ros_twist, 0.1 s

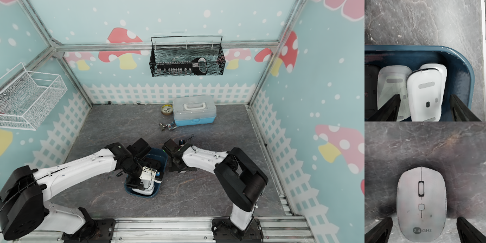R 268 -82 28, 25 -1 -97, 2 -100 2, 86. L 177 91 81, -9 -22 -97, -98 21 4, 65. Camera -53 -78 797, 63 0 -78, 0 -100 0

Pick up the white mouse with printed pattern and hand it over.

right_twist: {linear: {x: -0.003, y: 0.000, z: -0.012}, angular: {x: 0.00, y: 0.00, z: 0.00}}
right_gripper: {position: 0.086}
left_twist: {linear: {x: 0.000, y: 0.003, z: 0.033}, angular: {x: 0.00, y: 0.00, z: 0.00}}
left_gripper: {position: 0.064}
